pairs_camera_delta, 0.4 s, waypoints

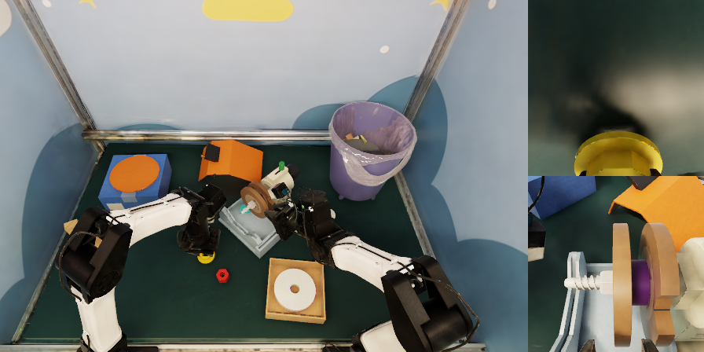R 23 102 878, -65 -20 73, 70 -54 47, 26. L -176 228 913, 2 67 74, 100 5 -8, 33. Camera 882, 2 -64 -76

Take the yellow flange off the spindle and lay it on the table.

R: position x=+0 y=+0 z=+0 grip=-1 | L: position x=-9 y=+12 z=+2 rotation rx=-1.5 ry=-1.6 rz=+1.3 grip=-33
